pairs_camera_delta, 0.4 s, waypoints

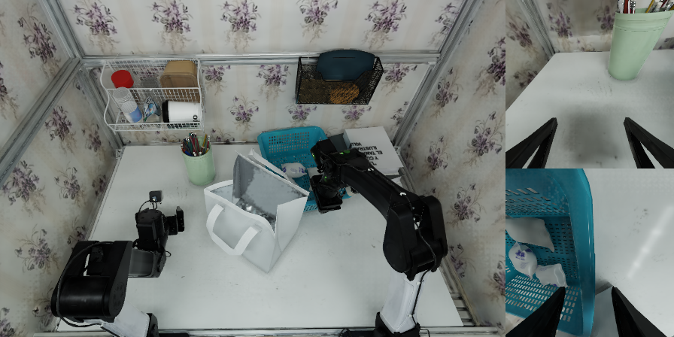R 213 104 935, -3 50 87, 18 86 -48, 61. L -288 136 952, -13 -43 89, 99 -4 12, 88. Camera 886, 0 -65 -76

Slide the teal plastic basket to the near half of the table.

R: position x=-1 y=+12 z=+17 rotation rx=+0.4 ry=-0.7 rz=-0.8 grip=-1 | L: position x=+0 y=+0 z=+0
